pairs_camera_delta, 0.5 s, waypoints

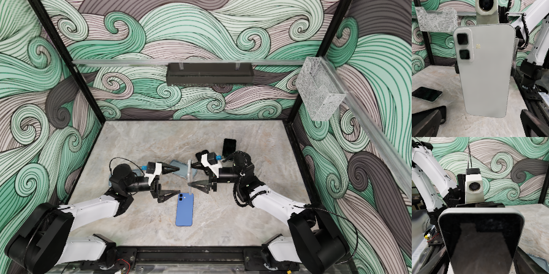R -49 136 716, -100 0 4, 3 -73 68, 71. L -108 160 743, 99 -9 7, 11 75 -66, 93. Camera 885, 0 -65 -76

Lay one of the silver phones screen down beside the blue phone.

R: position x=+0 y=+2 z=+2 rotation rx=-0.3 ry=+0.3 rz=+0.0 grip=-12 | L: position x=+44 y=+3 z=+3 rotation rx=-2.6 ry=+3.8 rz=+5.6 grip=+1
